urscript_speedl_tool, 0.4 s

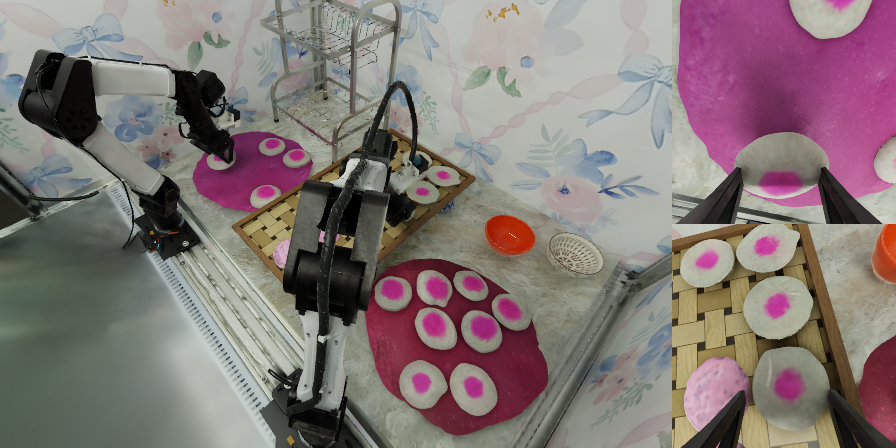R 142 573 507, 47 80 38, 54 8 -84, 76. L -339 605 729, 9 99 15, 85 1 -53, 67. Camera 672, 0 79 62, 100 0 0

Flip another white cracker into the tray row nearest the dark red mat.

speedl(in_tool([0.003, -0.077, -0.154, 0.49, -0.51, 0.61]), a=5) # right
rq_move(43) # right
speedl(in_tool([0.175, 0.154, -0.115, -0.49, 0.87, -0.17]), a=5) # left
rq_move(107) # left
